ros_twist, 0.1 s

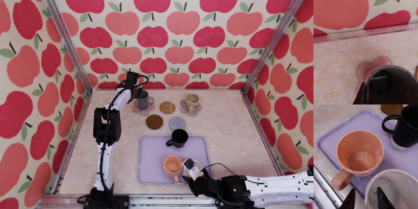R 105 -63 98, 55 50 -67, 68 -73 1, 34. L 603 206 120, 63 -9 -77, -14 -99 -1, 7. Camera -128 77 882, 64 0 -77, 0 -100 0

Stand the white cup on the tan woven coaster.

right_twist: {linear: {x: 0.000, y: 0.000, z: 0.000}, angular: {x: 0.00, y: 0.00, z: 0.00}}
right_gripper: {position: 0.035}
left_twist: {linear: {x: 0.000, y: 0.000, z: 0.000}, angular: {x: 0.00, y: 0.00, z: 0.00}}
left_gripper: {position: 0.000}
